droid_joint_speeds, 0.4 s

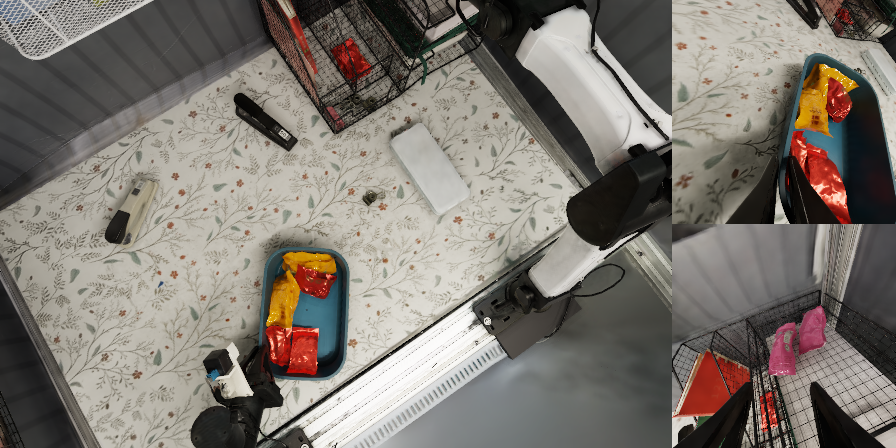R joints -11 113 104 -14 2 15, 586 -414 290, 89 -20 -40, -31 -92 -23, 55. L joints -24 35 12 -19 10 -13, 197 185 68, 59 -46 -66, -34 -89 31, 9. Camera 231 -6 774, 13 -9 -99, -55 -84 0

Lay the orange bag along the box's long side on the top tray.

[0.01, -0.99, -0.97, -0.31, -0.15, 0.30, 0.36, 0.00, 0.00, 0.00, 0.00, 0.00, 0.00, 0.94]
